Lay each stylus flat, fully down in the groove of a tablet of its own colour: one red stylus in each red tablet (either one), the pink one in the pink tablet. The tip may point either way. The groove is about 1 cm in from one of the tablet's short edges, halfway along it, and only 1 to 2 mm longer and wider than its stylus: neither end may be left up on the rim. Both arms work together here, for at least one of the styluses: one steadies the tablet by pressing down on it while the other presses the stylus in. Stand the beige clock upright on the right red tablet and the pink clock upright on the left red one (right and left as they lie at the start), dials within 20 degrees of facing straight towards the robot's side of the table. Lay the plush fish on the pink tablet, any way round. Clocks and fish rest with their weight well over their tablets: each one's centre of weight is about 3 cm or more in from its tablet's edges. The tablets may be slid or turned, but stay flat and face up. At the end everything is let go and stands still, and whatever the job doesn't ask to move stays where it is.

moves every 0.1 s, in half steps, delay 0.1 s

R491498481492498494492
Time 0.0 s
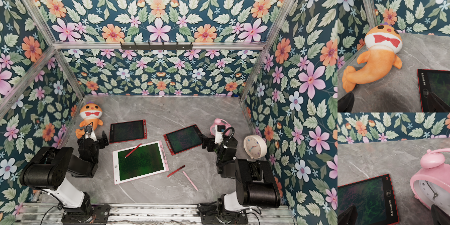C551 R553702369481536591598515515093 L394705374471528592596507528093

R483496466484496488492
R463494427467490477479
R449504398450484467483
R446528376433480460474
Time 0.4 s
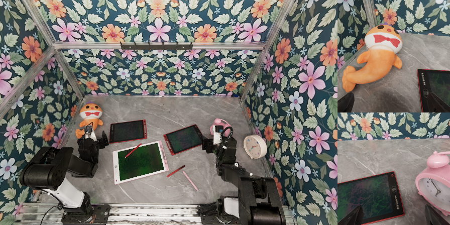C551 R548698364479540589598511519073 L394705374471528592596507528093

R450550362421480456483
R459578351413480453478
R464586340411480452486
R471576340416478453483
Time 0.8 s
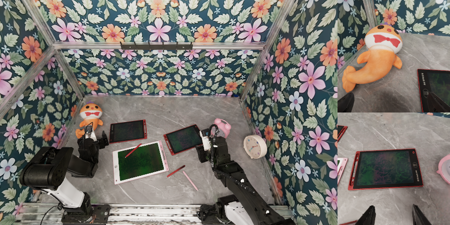C551 R535698347475567570594500533042 L394705374471528592596507528093

R475562345422480455490
R478558355426480460492
R479558360431480463500
R491548388443486470500
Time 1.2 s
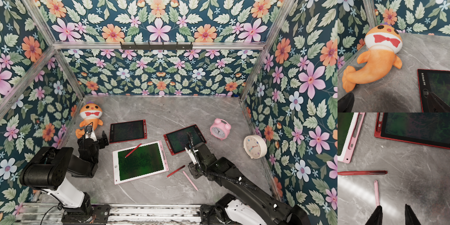C551 R526707325481591537586497551027 L394705374471528592596507528093

R495532413456490479500
R500508451475498490500
R498498474486500495500
R500494486492502497500
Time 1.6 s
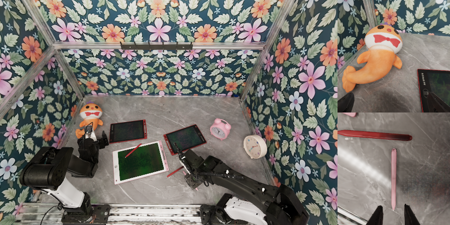C551 R525713313491598516582498557027 L394705374472528592596507528093

R500494490494502498500
R501492491
R500492493
R500494493
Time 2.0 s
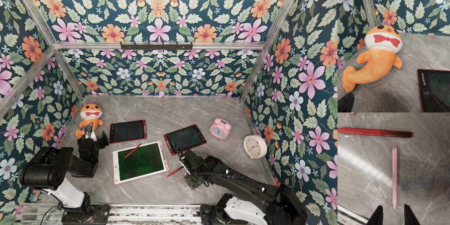C551 R525713312491599515582499557027 L394705374472528592596507528093

R501498496
R501500496
hold
hold
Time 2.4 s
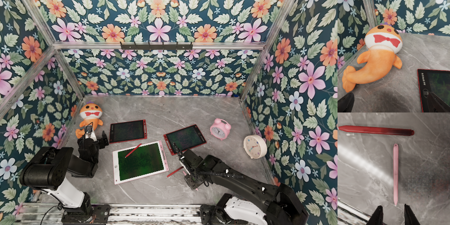C551 R525713311492599513583499556027 L394705374472528592596507528093

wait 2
R498510506
R496520509
R493540517
R492552521
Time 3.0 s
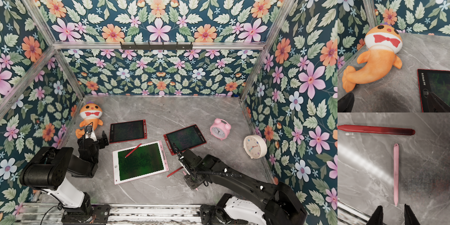C551 R524714312493599512583499556027 L394705374472528592596507528093

R493554520
R493546520
R493538517505498503500
R495534514505498503500
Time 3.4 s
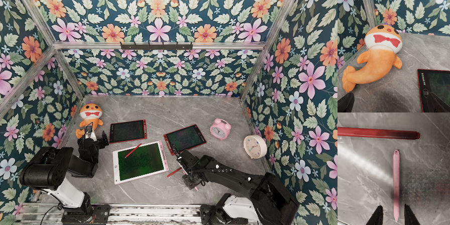C551 R523720314493599511583499556027 L394705374472528592596507528093

R500526510
R503524507
R504524505
R506528502
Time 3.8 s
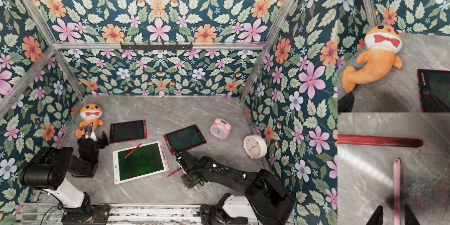C551 R522724315492599513583500556027 L394705374472528592596507528093

R507524500
R507522500
R507520500
R508520499
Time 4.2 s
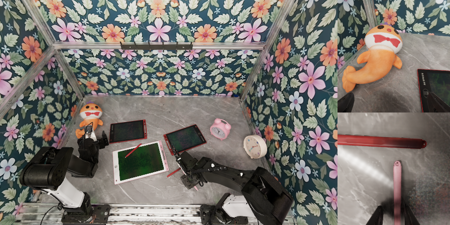C551 R522726315492599513583500556027 L394705374472528592596507528093

R508516499
R508512499
R508512499
R510512497
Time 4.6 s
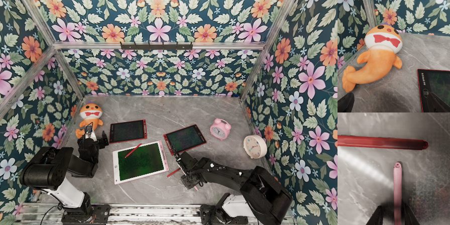C551 R522726316491599513583500556027 L394705374472528592596507528093

R510512497
R510512497
R510512497
R511512495
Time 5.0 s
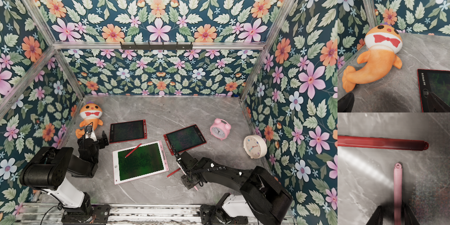C551 R521726316491599513583500556026 L394705374472528592596507528093

R509512494
R508512496
R511512495
R509512494
R509506494500500497495
R511502495500500497495
R509502494500500497490
R509502494498500499490
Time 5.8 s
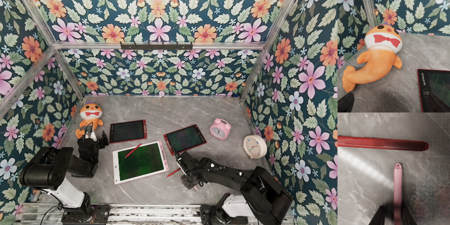C551 R521726316491599513583500556019 L394705374472528592596507528093

R509502494498500499491
R509502494500500497493
R509502494500500497495
R509502494500500497495
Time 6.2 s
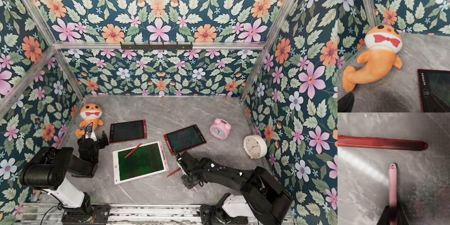C551 R522726316490599513583500556008 L394705374472528592596507528093

R508502496500500497495
R506502495498498499495
R505502496498498499505
R504502498
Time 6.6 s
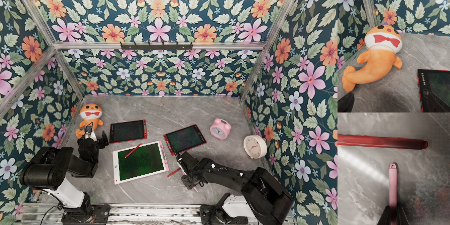C551 R522726315490599514582500557008 L394705374472528592596507528093

R503502500
hold
hold
R500498500
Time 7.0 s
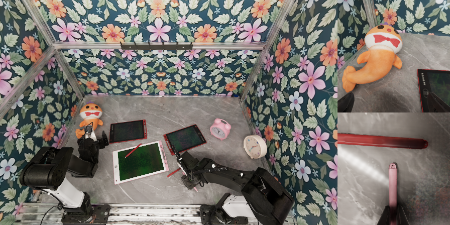C551 R522726315490599513582501557008 L394705374472528592596507528093

R500494500
R499484502
R498472503
R495452507
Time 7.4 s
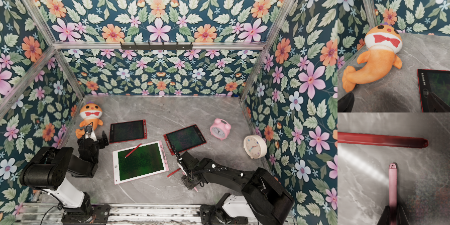C551 R522726315491599512582501557008 L394705374472528592596507528093

R489434512502502501500
R455430539503510502500
R427436561503518502500
R402454583502526501500
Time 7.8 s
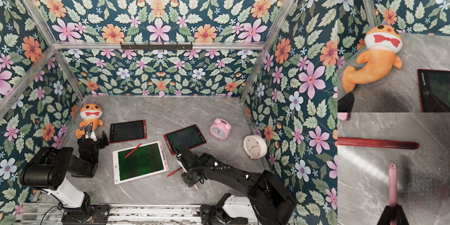C551 R519717319492599511583500555008 L394705374472528592596507528093

R390470594502530501500
R384482599504534501500
R382488601506536502500
R381498599506536502500
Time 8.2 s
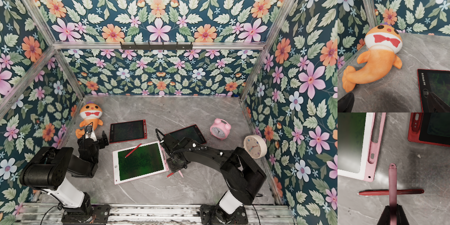C551 R501715334494599511590500544008 L394705374472528592596507528093

R384506599506538502500
R402512583506534502500
R419514566504530501500
R453506535504520501500
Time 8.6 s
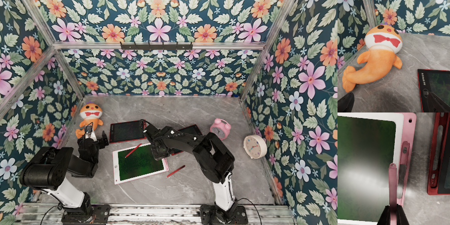C551 R486718347495599513595500532008 L394705374472528592596507528093

R475498519504514501500
R488494506504508501500
R488492506504506501500
R485492507504504501500
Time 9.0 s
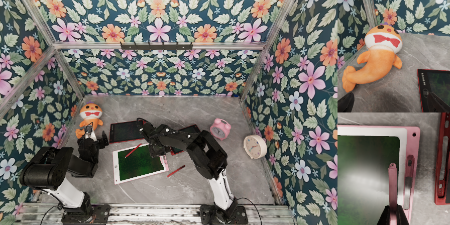C551 R483719349497599513596500527008 L394705374472528592596507528093

R485492507504504501500
R485494507
R491498506
R498502503
